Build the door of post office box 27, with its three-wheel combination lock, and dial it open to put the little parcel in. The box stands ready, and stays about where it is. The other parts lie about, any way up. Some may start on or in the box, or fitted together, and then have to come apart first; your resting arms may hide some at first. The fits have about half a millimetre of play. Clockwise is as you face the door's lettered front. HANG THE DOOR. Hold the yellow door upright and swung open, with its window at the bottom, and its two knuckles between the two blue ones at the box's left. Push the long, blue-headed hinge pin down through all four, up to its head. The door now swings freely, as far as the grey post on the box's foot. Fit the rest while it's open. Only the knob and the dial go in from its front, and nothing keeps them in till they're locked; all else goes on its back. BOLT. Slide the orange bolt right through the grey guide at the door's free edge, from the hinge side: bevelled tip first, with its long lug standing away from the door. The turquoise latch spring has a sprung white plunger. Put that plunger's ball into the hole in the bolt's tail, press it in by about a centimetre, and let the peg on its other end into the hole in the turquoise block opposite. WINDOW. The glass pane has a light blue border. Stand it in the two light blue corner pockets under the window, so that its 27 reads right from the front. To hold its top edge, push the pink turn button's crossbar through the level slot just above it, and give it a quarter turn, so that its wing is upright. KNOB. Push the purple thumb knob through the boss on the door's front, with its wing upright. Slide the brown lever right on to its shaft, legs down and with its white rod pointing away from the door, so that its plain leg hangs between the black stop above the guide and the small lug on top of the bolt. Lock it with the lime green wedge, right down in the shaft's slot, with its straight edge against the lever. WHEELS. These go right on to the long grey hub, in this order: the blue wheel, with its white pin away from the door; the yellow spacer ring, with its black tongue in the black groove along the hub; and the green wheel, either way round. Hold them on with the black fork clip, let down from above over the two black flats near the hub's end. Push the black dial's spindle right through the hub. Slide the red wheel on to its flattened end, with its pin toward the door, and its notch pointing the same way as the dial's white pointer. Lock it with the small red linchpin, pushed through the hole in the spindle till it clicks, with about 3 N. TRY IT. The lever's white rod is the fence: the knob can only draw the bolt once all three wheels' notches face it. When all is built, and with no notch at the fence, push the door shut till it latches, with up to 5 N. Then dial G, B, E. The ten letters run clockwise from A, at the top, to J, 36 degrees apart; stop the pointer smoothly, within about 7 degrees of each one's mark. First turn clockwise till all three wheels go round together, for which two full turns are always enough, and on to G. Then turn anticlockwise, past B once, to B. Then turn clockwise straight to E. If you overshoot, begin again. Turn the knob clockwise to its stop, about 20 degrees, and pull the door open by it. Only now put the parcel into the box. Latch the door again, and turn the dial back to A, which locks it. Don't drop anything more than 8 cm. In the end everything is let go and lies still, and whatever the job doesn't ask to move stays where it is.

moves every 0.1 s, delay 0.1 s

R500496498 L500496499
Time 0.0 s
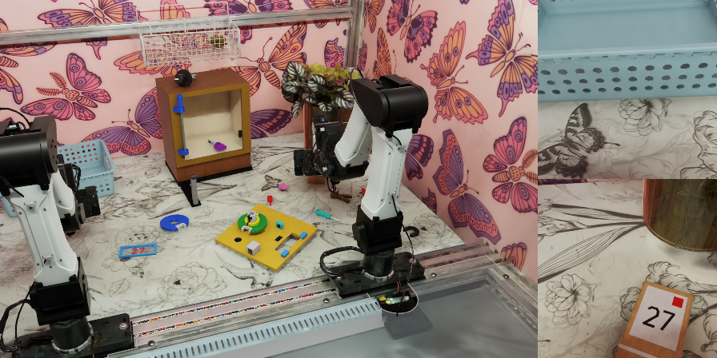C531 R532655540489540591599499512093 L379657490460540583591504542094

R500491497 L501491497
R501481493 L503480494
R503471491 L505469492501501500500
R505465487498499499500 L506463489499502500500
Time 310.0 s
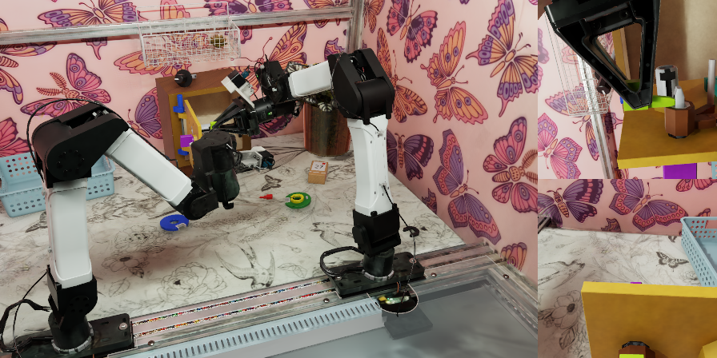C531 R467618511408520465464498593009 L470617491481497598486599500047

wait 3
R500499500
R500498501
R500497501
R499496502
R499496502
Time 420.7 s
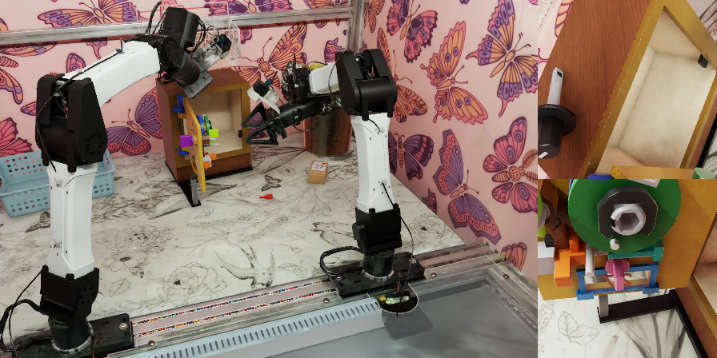C531 R488632530409541489487497599084 L457597530514553583568556453035

R550519497495515475500 L484499521495491474500
R551517496496515474500 L484502520495491474500
R551514498496515474500 L483502521496491473500
R551514497496515474500 L482503521496491473500
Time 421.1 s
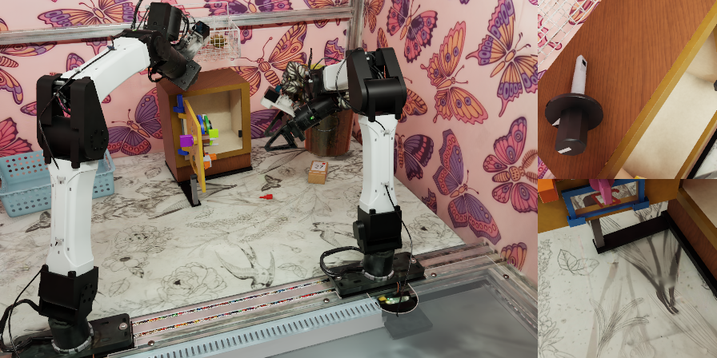C531 R500638530419558498501504600084 L451596535516553583583539459035

R551515496496516474500 L481501522497491473500
R552515496495516474500 L483499521499492475500
R553515496495517474500 L485497519500493478500
R554514497495517474500 L491496515500495482500
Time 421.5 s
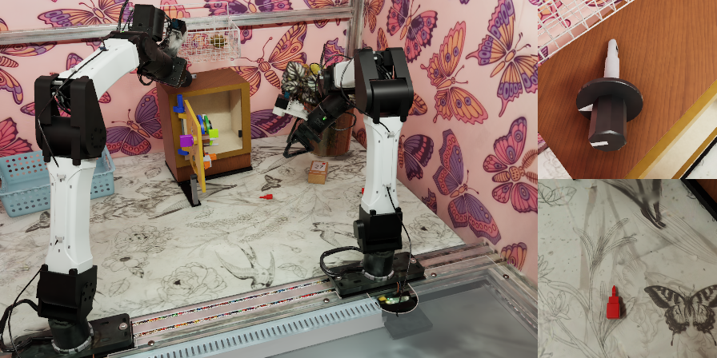C531 R514644530434575506516507598084 L443598541519553583593517468035

R555514496495517474500 L495497513501497486500
R555512497495517474500 L499496510501499491500
R555511497495517474500 L500497508502500494500
R555511496495517474500 L501497507502501497500
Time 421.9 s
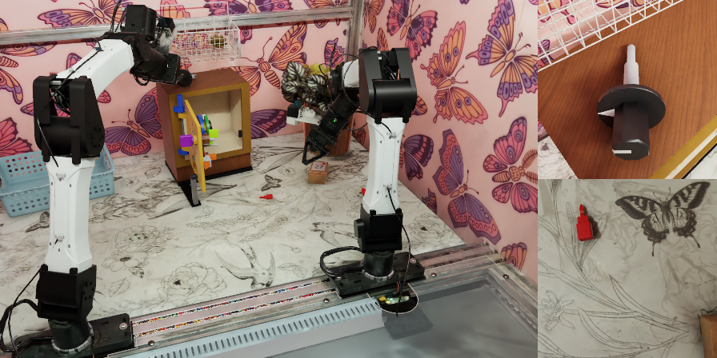C531 R530650531457590510535507593084 L441597543521551583596505472035

R556511496495517474500 L500498507
R556512495495517474500 L500499506
R556512495495517474500 L499499506
R556513495494517474500 L499499505
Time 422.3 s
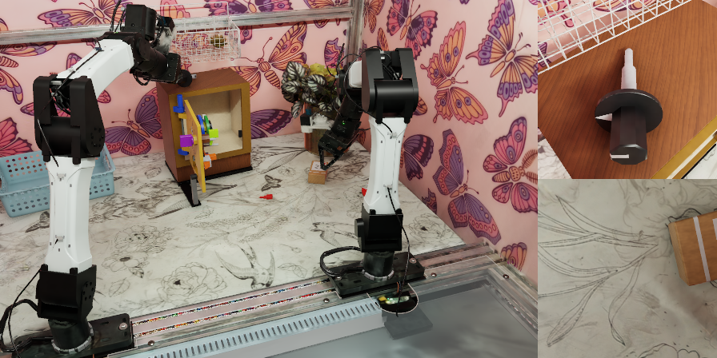C531 R542654531477597511549502587084 L441597543522551583596504472035

R554514495494517475500 L500498504
R541511495495513480500 L501497502
R537509494495511482500 L501497501
R534507495496510483500
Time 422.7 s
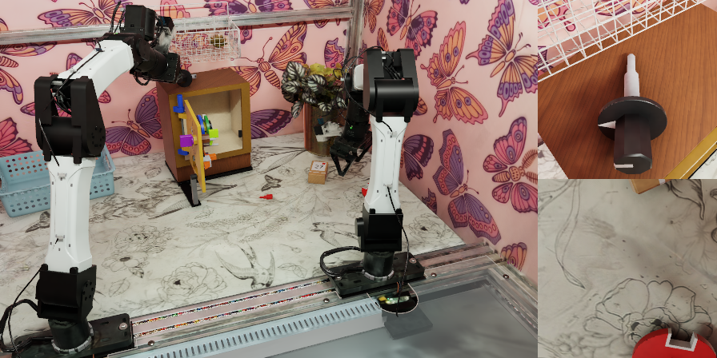C531 R555658531497600508560495580084 L441597544523549584596503472035

R534507496496510484500
R528505496496508487500
R524503497497507489500
R522501497498506490500
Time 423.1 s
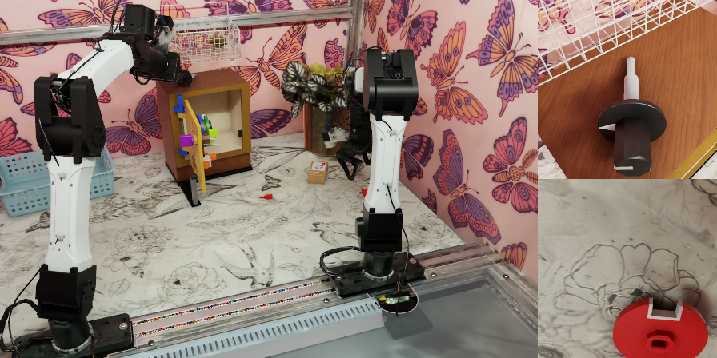C531 R562661530509600505565491575084 L441597545523549584596503472035

R521500498498505490500
R520500498498505491500
R518500498498505491500
R518499499499505491500
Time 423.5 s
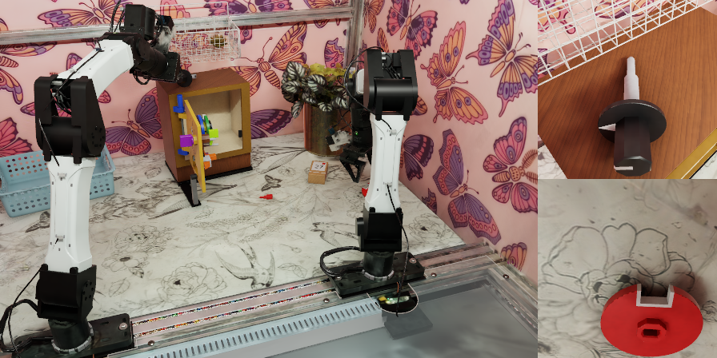C531 R565662530514599502568489573084 L441597545523549584596503472035

R518498499499504491500
R516498500499504493500
R513498500500503494500
R510496500500502495500
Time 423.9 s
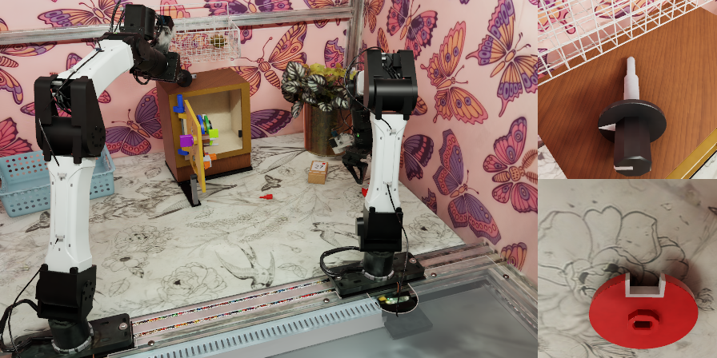C531 R568663529519598500569487571084 L441597545523549584596503472035

R509495501500501495500
R508495500500501496500
R508495501500501496500
R506495501500501497500
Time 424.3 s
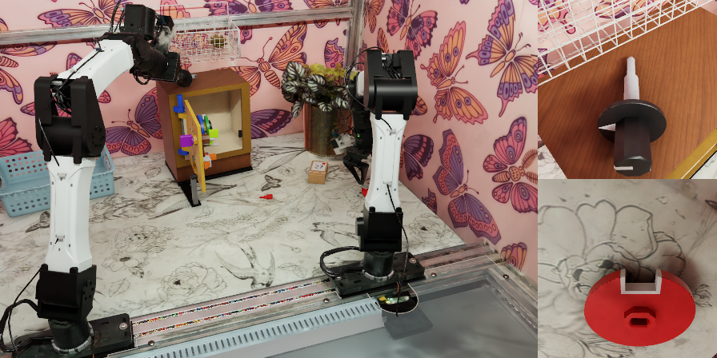C531 R569663529520598500569486570084 L441597545523549584596503472035

R505496501
R503497500
R501499499
hold
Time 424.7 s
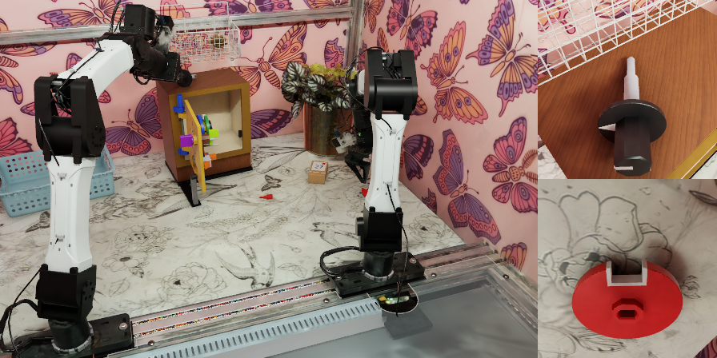C531 R570662530523597501570483570084 L441597545523549584596503472035

hold
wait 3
R500504500 L502503502
R500507500 L504505505
R502515501500499501500 L505509510
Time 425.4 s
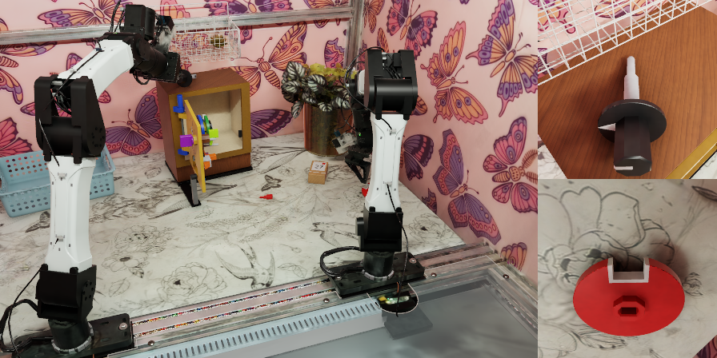C531 R570662529523597500570484570084 L441597545523549584596503472035

R504522501 L505511515
R503521500499498501500 L504507511
R502521500 L505505511
R501519501500497501500 L505502510
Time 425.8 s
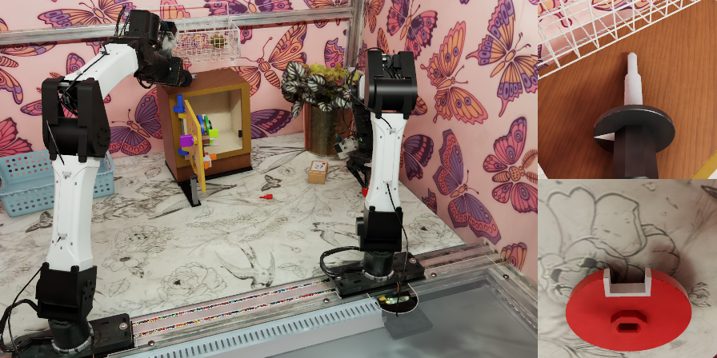C531 R572667529523597498570485570084 L442602548523551583596503472035

R502519500 L506500512
R502518499 L506501511
R501516500 L506502510
R501514500 L506501508
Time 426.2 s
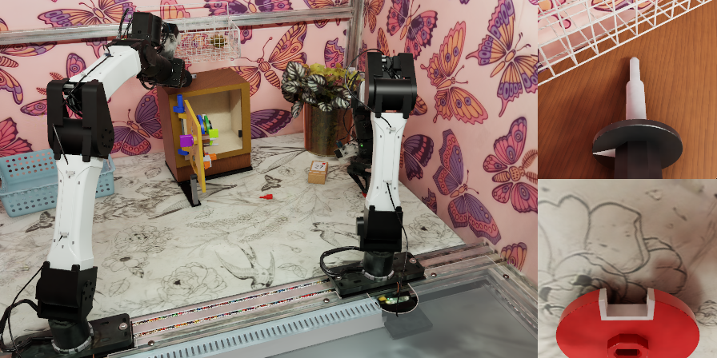C531 R572671529523597498570485570084 L442603551523551583596503472035

R500514499 L506499508
R500513499 L506498507
R500512498 L506498506
R500511498 L506499505
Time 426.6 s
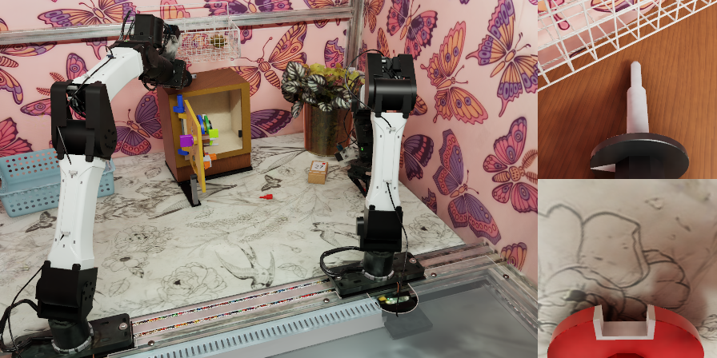C531 R573673530523597499570485570084 L443604553523551583596503472035

R500510498 L505498504
R499508498 L505498503
R499507498 L505497502
R499506497 L505497502
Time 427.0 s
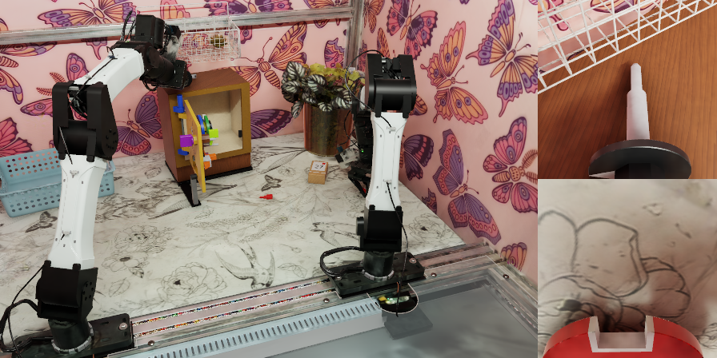C531 R573674530523597499570484570084 L443605554523551583596503472035

R499506497 L505497502
R499506496 L505497502
R499505497499499502460 L504498502502500499465
R499502499500499501460 L502497502502500499465
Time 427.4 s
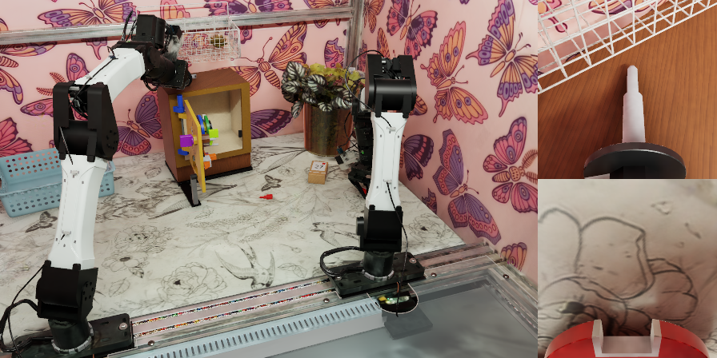C531 R573676529523597498569485571071 L444604554523550583596503472022

R499501501500499501460 L500498501501500499479
R499501501500500501460 L500498501501500500479
R499501501500500501460 L500498501501500500479
L500498501
